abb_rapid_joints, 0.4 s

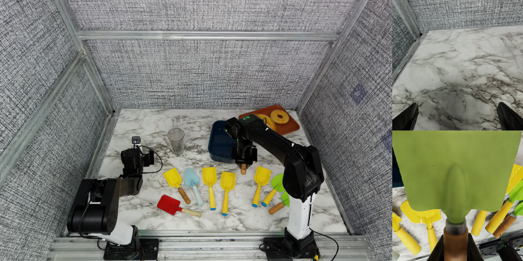R joints 29 114 99 -85 3 41, 299 -152 114, -14 -14 -98, -20 -97 17, 22. L joints 0 88 25 39 -9 3, 394 325 95, 90 14 -42, 11 -99 -11, 91. Camera -124 66 883, 63 -1 -78, -1 -100 1
T_ROB_R: MoveAbsJ [28.8,114.5,98.7,-84.8,3.2,41.2], vmax, fine, tool0;
T_ROB_R: g_MoveTo 21.9;
T_ROB_L: MoveAbsJ [0.0,88.4,25.3,38.6,-8.9,3.0], vmax, fine, tool0;
T_ROB_L: g_MoveTo 91.4;

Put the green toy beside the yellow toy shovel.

T_ROB_R: MoveAbsJ [32.9,102.3,83.3,-79.2,-0.6,46.7], vmax, fine, tool0;
T_ROB_R: g_MoveTo 0.0;
